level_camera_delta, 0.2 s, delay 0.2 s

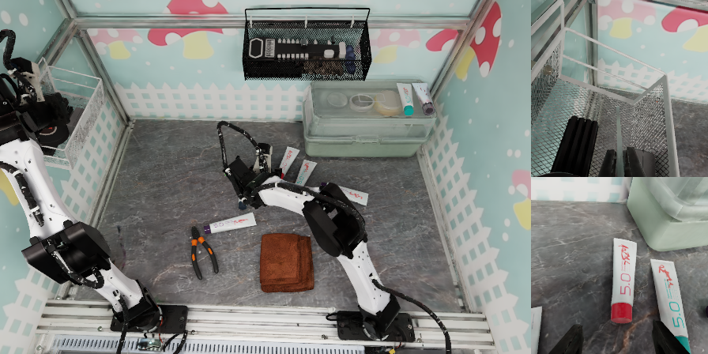R 20 877 614, 34 52 79, 94 -19 -28, 54. L -497 559 592, -2 48 88, 99 -14 10, 3. Camera 970, 0 83 56, 100 0 0

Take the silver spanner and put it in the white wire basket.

R513527511493510500500 L491512505495498502521
